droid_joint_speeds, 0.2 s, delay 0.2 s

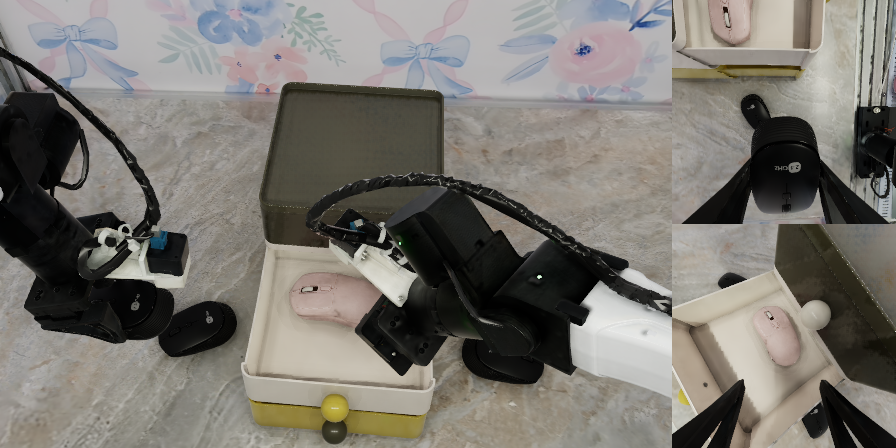R joints 50 82 63 -34 6 -11, 260 -26 166, 46 40 -79, 80 -57 19, 78. L joints -1 83 76 -83 19 91, 237 247 179, -2 -33 -95, -100 4 1, 59. Camera -111 11 778, 61 3 -79, 4 -100 -1

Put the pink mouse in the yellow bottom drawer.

[-0.02, 0.33, -0.04, 0.36, -0.01, -0.03, 0.15, 0.00, 0.00, 0.00, 0.00, 0.00, 0.00, 0.41]
